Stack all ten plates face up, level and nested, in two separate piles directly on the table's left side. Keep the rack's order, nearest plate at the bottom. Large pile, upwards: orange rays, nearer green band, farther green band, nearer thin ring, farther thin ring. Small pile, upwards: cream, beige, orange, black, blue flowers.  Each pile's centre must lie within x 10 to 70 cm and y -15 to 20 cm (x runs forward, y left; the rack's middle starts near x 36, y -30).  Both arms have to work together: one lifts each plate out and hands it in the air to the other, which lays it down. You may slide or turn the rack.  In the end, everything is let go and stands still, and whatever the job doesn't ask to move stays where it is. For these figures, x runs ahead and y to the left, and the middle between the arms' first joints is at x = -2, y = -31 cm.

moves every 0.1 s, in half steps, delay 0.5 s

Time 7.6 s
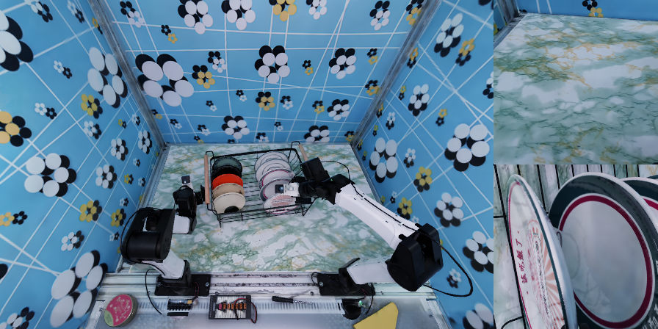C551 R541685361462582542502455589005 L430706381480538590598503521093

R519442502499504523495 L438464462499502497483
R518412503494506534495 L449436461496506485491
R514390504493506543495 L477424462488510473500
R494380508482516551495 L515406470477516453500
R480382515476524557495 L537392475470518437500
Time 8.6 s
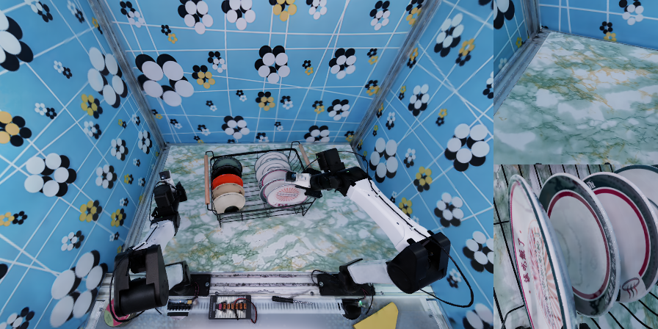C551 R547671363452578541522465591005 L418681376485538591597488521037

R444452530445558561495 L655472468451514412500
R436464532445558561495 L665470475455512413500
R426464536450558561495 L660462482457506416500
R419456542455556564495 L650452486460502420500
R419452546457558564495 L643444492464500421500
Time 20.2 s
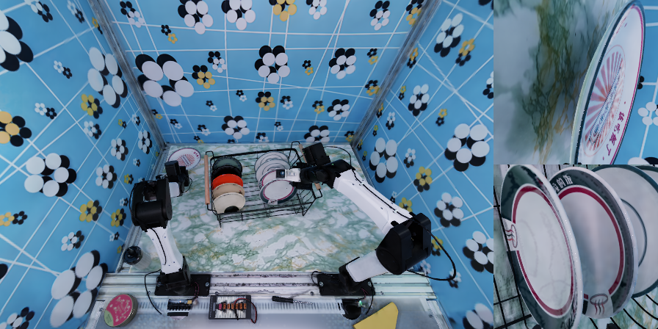C551 R542680374466582546505452588037 L415715411490557581492418557004

R494500467 L497496503
R498494464 L497496503
R499492476504498502485 L495496502504500500514
R498492484504498502485 L495496502504500500511
R498494488 L497500501502500501507
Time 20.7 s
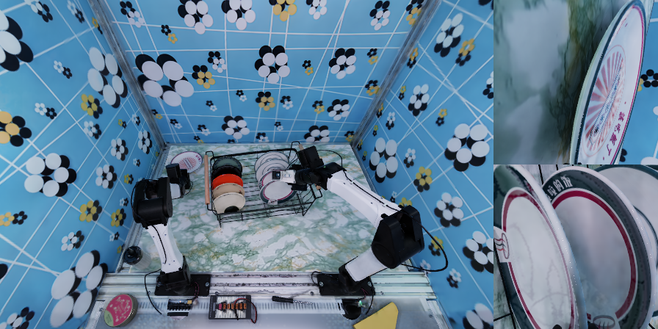C551 R540685376466581548506451587014 L415718411492558581493418557004

R497496492 L501512494
R497496492 L502516490492500499500
R497496492 L502518490492500499500
R496494494 L502518490492500499500
R498488495500498504496 L502516490487500499500
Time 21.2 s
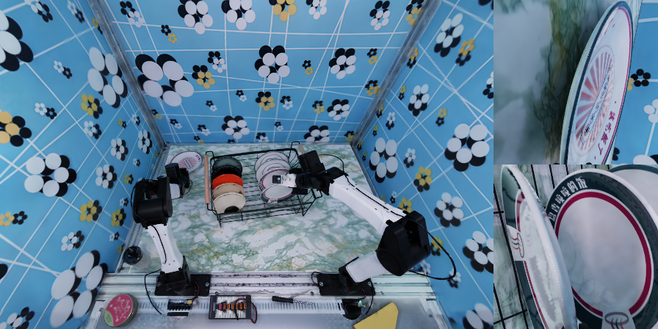C551 R540685372465580548506450587004 L414715413491553584494415553014

R502480496499498508496 L501516492484500497500
R507456499497498516496 L502508496476500496500
R511432500497498527496 L499496502469500496500
R510404502494500539496 L500482496471500496500
R502382501492500549496 L502478479473500497500
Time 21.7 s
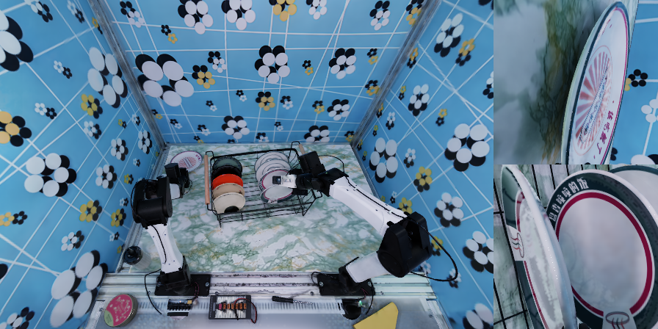C551 R540685371465580549505450586004 L415717412492556582493417556014

R486382507483512556496 L507464457482500497500
R474390515475522559496 L509440449492500499500
R464404524465534561496 L508404447506502501500
R458422532454542561496 L507390442512502503500
R459436535447550562496 L514382436513512501523
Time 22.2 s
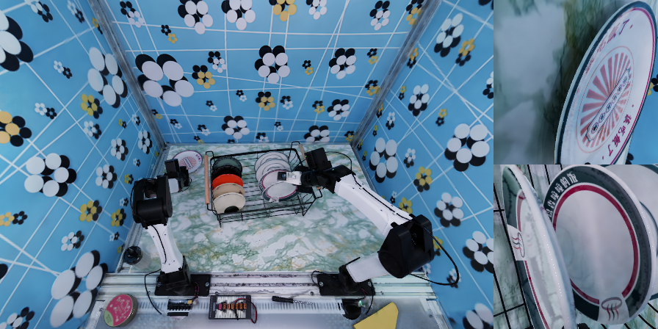C551 R545678372459578547513455588004 L414718412493567574492426566014

R461438535444552561496 L522376433511520500523
R456440531445554561496 L534374425507532499512
R451444529445556563496 L544376419503542497500
R445456522445556563496 L555382413500548496500
R438462519445556563496 L562378416500552496500
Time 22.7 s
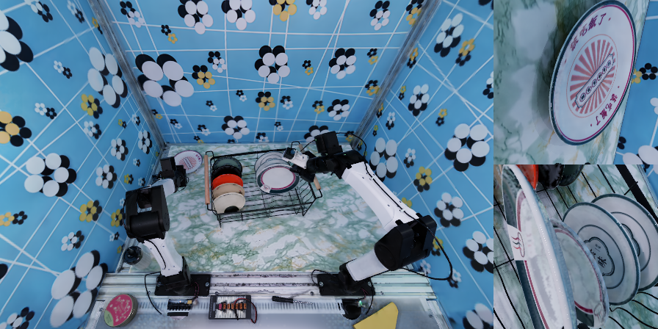C551 R541664376446573542543481588004 L416701402494564576493424564024

R429462519448556565496 L585382423502556496500
R424458524452556566496 L606392426502556496500
R426458529454556567496 L632418430500556496500
R428464532453556565496 L651434436501554494500
R429464533453558565496 L662438441502554494500
